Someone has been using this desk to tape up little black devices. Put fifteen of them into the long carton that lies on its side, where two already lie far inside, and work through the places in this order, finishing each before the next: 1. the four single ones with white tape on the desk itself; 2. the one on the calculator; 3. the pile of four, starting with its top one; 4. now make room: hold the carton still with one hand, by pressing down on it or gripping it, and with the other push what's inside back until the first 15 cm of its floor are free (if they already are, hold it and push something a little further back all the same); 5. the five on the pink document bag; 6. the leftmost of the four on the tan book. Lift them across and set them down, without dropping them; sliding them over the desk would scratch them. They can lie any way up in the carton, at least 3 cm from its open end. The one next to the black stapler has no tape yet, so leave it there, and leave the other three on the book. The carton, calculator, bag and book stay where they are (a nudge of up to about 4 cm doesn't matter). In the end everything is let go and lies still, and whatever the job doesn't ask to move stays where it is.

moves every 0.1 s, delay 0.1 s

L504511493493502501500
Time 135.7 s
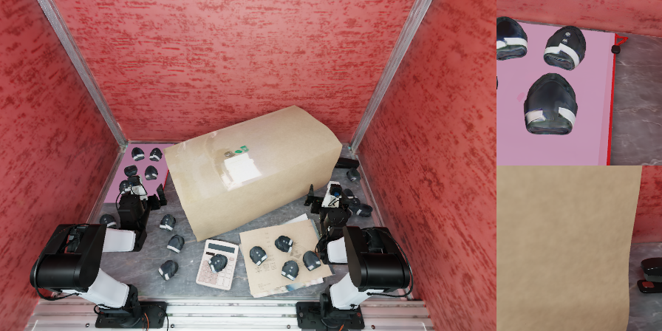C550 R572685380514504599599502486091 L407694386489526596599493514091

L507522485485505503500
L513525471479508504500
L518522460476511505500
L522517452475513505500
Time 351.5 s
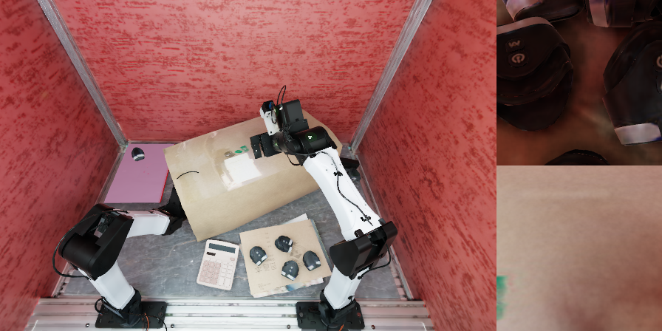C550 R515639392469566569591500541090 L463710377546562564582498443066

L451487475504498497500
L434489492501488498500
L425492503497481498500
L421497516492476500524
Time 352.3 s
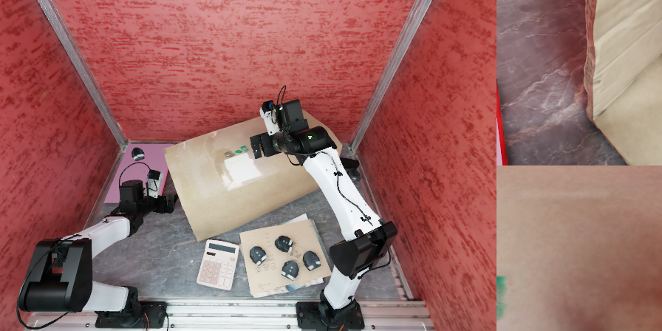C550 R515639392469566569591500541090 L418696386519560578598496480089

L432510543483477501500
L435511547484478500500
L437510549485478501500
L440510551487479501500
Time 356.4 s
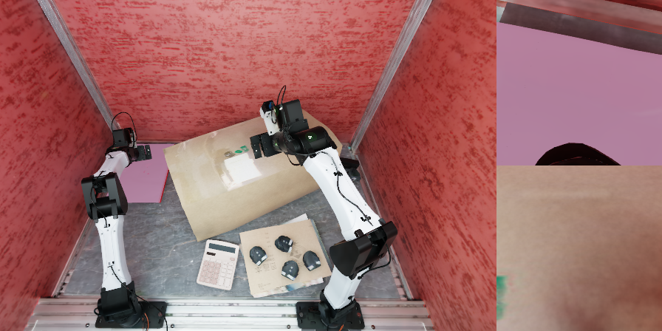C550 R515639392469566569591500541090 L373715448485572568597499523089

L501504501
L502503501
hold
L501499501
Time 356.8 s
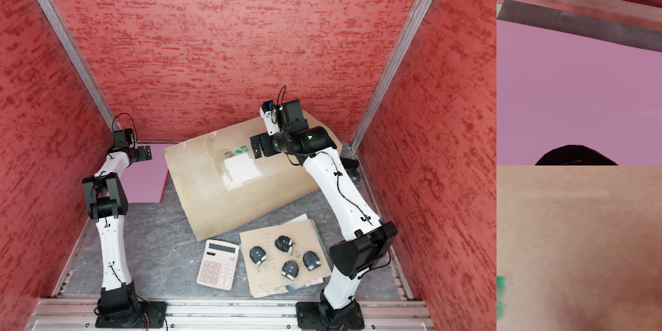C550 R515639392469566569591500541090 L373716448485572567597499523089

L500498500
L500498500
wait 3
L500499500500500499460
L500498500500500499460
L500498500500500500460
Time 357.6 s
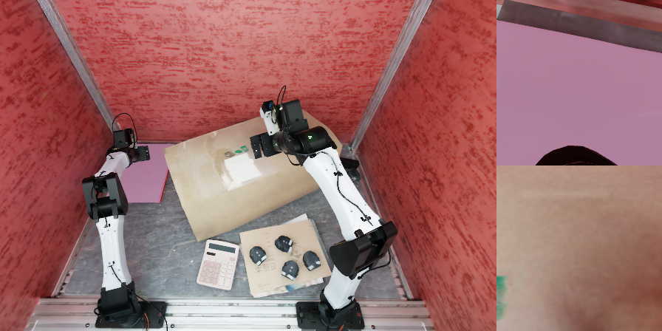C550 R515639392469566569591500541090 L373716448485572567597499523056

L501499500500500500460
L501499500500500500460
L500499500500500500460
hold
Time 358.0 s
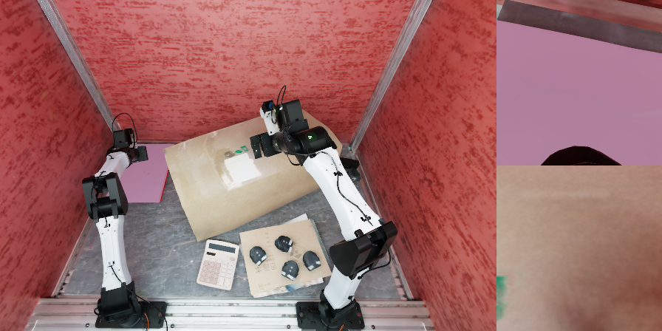C550 R515639392469566569591500541090 L373716448485572568597499523056

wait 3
L500492500
L500486500502500500490
L508476494501507501490
L516468487499514501490
L530461470496529502490
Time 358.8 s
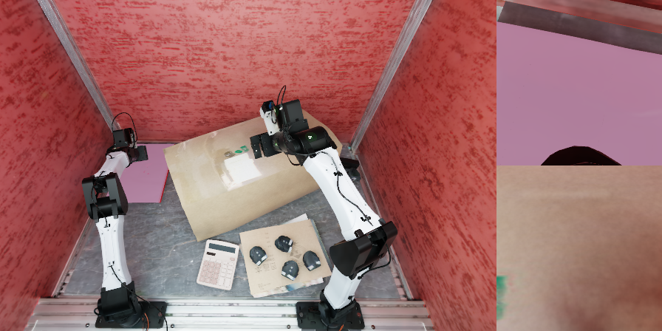C550 R515639392469566569591500541090 L374716447487574566598499520056

L541452456495541502490
L547453443497550501490
L547458437499554500490
L550470431502556497490
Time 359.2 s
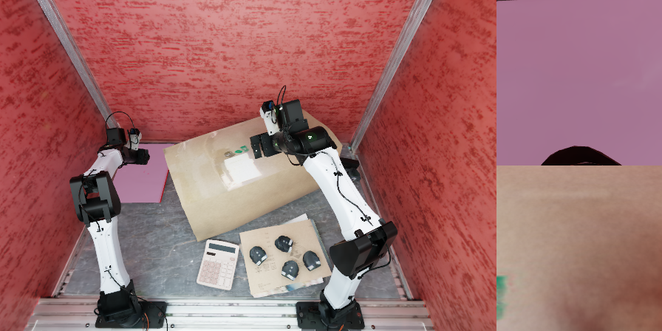C550 R515639392469566569591500541090 L386704431516578561597499475056

L554479426504558494490
L559484421508557490490
L562482419512556487490
L564479418515552484490
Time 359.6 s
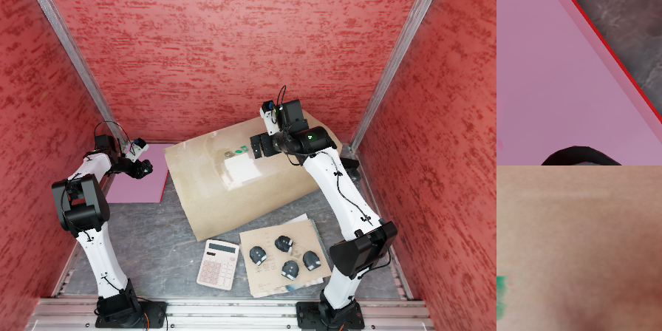C550 R515639392469566569591500541090 L398704411546576547576494435056

L565476419518548481490
L566478421517543479490
L567480423515538479490
L570484427512535480490
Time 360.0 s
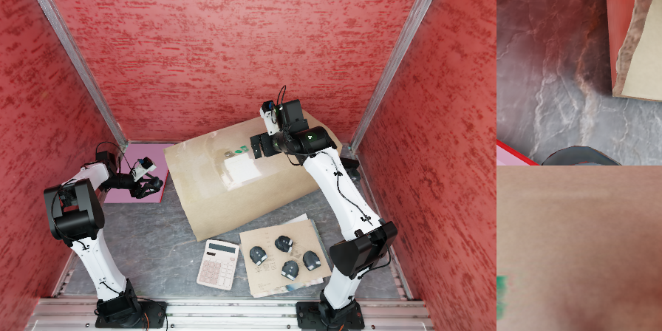C550 R515639392469566569591500541090 L416702387575561527537495407056

L574485430509533480490
L578489439508531483490
L577492446506529486490
L570496457503523490490
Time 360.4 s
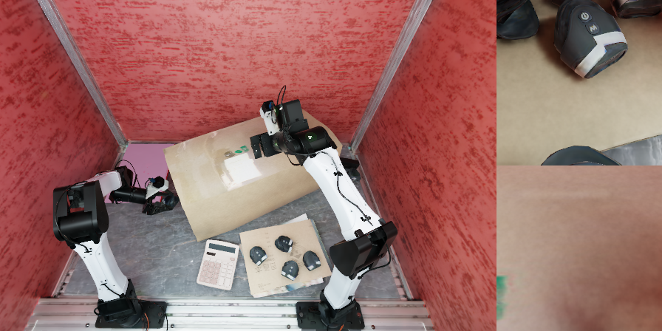C550 R515639392469566569591500541090 L436705372585553505508497400056

L563498466500518493490
L555500476499513496490
L549501484499509498490
L543500491498505499490
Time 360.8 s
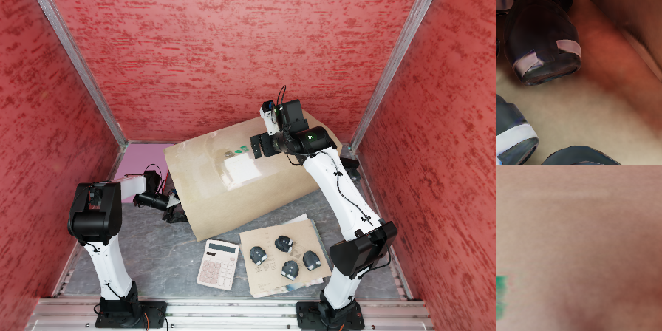C550 R515639392469566569591500541090 L455708365585552489488500401056

L537501495497502500490
L530504497497500502490
L525507498496498503490
L519510496496498504490
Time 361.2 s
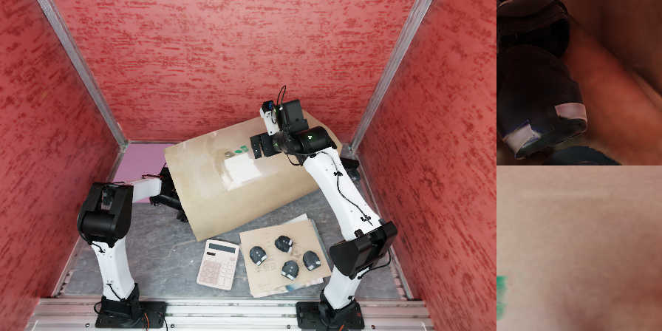C550 R515639392469566569591500541090 L466709366583555488484502401056

L514514494496498505490
L511514488494500504490
L509513483493502503490
L505512483493502502490
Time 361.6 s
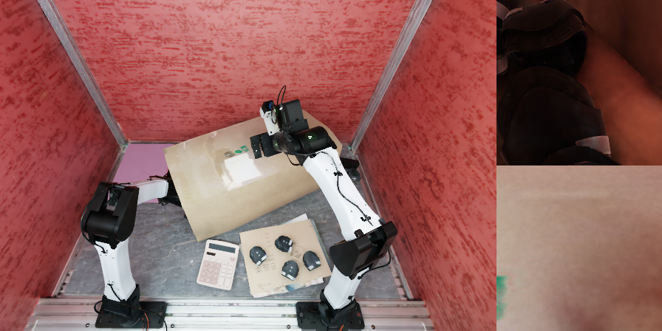C550 R515639392469566569591500541090 L471710367581558489484503401056

L502512484493501501490
L499511485493500501490
L499511485492500501490
L499511485492500501490
L499511485492500501490
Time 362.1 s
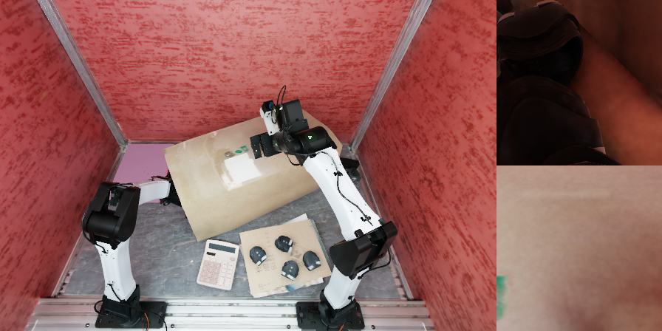C550 R515639392469566569591500541090 L471711367581558489484503401056

L499511486493500501514
L498510486493501502512
L498510487493501503511
L496510492495500504500
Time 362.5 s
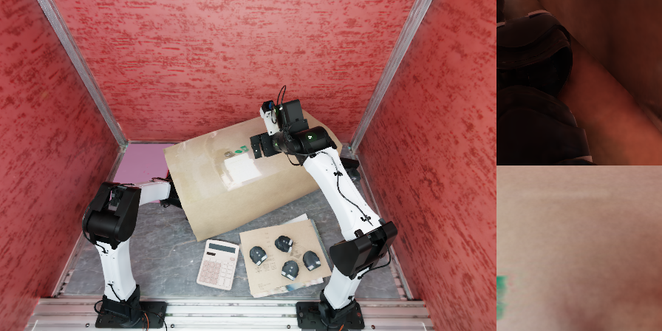C550 R515639392469566569591500541090 L472710365582555487483501401067

L496510493496500505500
L496510494496500504500
L496509494497500504500
L496509496497500503500
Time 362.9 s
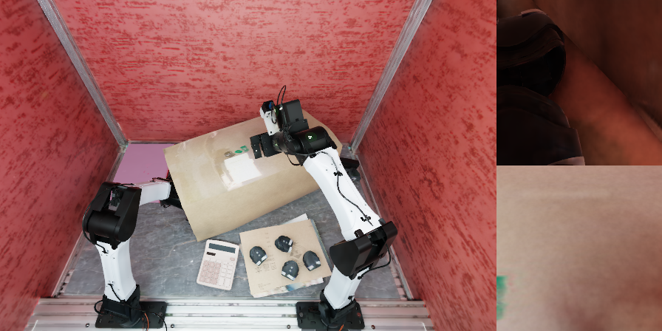C550 R515639392469566569591500541090 L472711364582555486483500401067

L497508497498499503500
L497508497498499503500
L497508498497499503500
L497508498497499503500
L497507498498499503500
L497507498498499503500
L497507498498499503500
L497507498498499503500
L497507498498499503500
L497507498498499503500
L497507498498499503500
L493504495497500501500
L489501491496502499500
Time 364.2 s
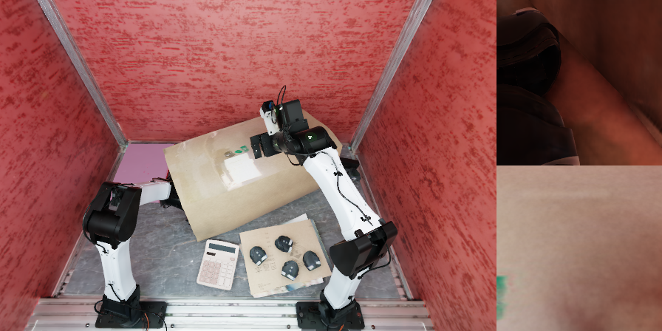C550 R515639392469566569591500541090 L472711364582555485482500402067

L483497492496502498500
L480493495496501496500
L475487500498499495500
L475481503501499493500
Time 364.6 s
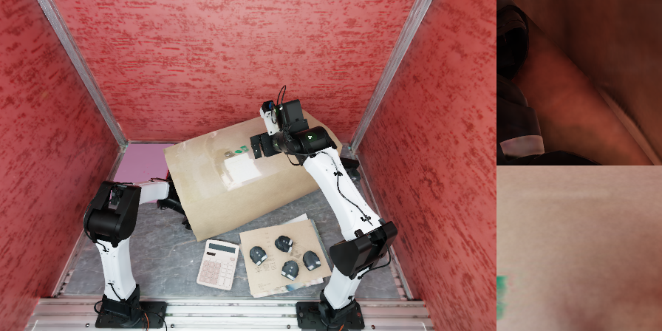C550 R515639392469566569591500541090 L466713359581555479480491402067

L479478509505498493500
L485475514508498493500
L494476515509498493500
L499476516509499493500
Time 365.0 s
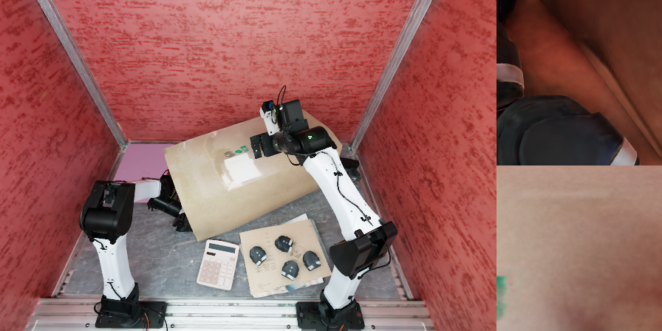C550 R515639392469566569591500541090 L460713358581555479483488402067

L502476515509499493500
L502476515509499493500
L502477515509499492500
L503477515509499492500
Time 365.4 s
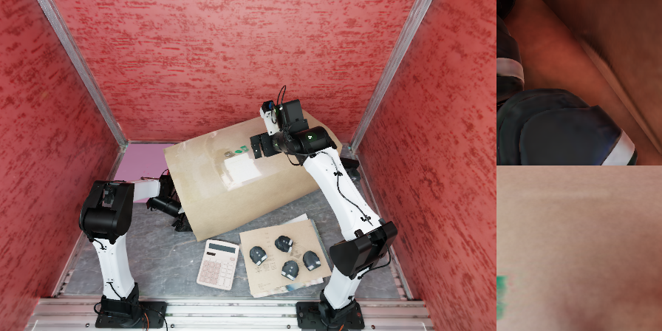C550 R515639392469566569591500541090 L459713359581555479482489402067

L503478514508499493500
L504480510506499493500
L504483506505499495500
L503487504504500496500
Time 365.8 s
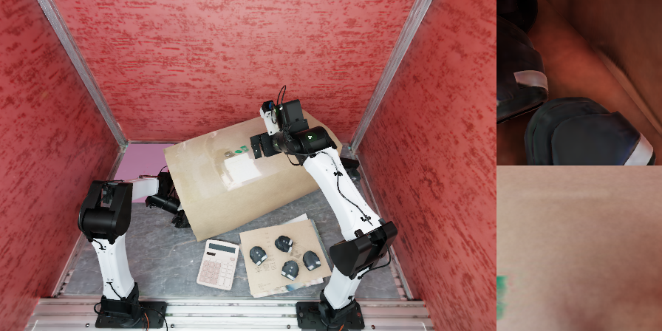C550 R515639392469566569591500541090 L460709362584552482483494402067

L501493502502500498500
hold
L499502500
L500503500
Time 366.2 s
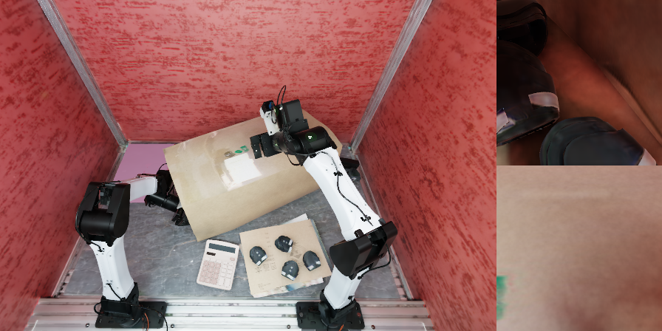C550 R515639392469566569591500541090 L460707362585550484483497402067

L500503500
L500503499
L500503499
L500503499
L500503500
L500503499
L500502500
L494501501502498501500
L489500502504496502500
L475493497506489502500
L464485490506484502500
L457476475504476502523
L457473465501472502523
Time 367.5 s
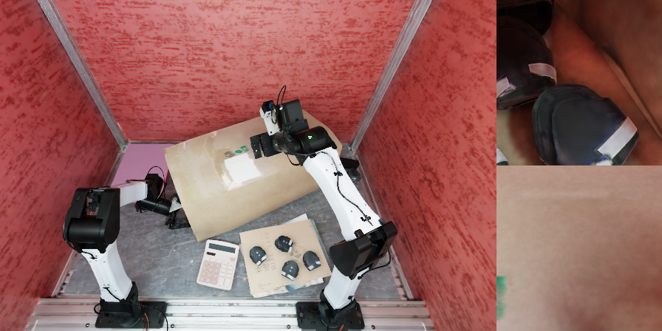C550 R515639392469566569591500541090 L450704359586551499498501400077

L468479451496473505513
L479484448494475507500
L492492449493478511500
L499498449491480513500
